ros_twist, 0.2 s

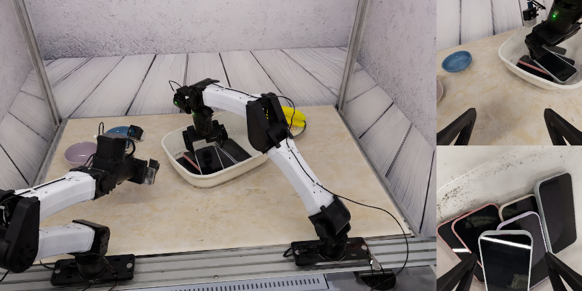R 415 -8 76, 21 -10 -97, 14 -98 13, 87. L 266 189 150, 81 -34 -48, -41 -91 -5, 87. Camera -614 38 865, 79 -6 -60, -9 -100 -1

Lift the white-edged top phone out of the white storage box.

right_twist: {linear: {x: -0.002, y: -0.007, z: -0.024}, angular: {x: -0.02, y: 0.03, z: -0.03}}
right_gripper: {position: 0.087}
left_twist: {linear: {x: 0.000, y: 0.000, z: 0.000}, angular: {x: 0.00, y: 0.00, z: 0.00}}
left_gripper: {position: 0.087}
